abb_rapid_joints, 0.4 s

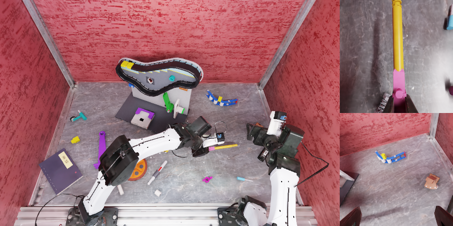R joints -24 52 42 -23 -24 0, 301 -375 231, 87 3 -49, -9 -97 -21, 91. L joints -57 124 100 -33 12 24, 267 -170 102, 11 -56 -82, -99 -11 -6, 14. Camera -132 21 962, 57 -3 -82, -1 -100 3
T_ROB_R: MoveAbsJ [-24.3,51.6,41.9,-22.9,-23.6,0.0], vmax, fine, tool0;
T_ROB_R: g_MoveTo 91.2;
T_ROB_L: MoveAbsJ [-56.8,123.7,100.0,-33.5,11.7,23.6], vmax, fine, tool0;
T_ROB_L: g_MoveTo 14.0;

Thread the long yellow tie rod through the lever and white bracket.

T_ROB_L: MoveAbsJ [-47.3,118.5,88.2,-12.5,19.2,35.1], vmax, fine, tool0;
T_ROB_L: g_MoveTo 0.0;
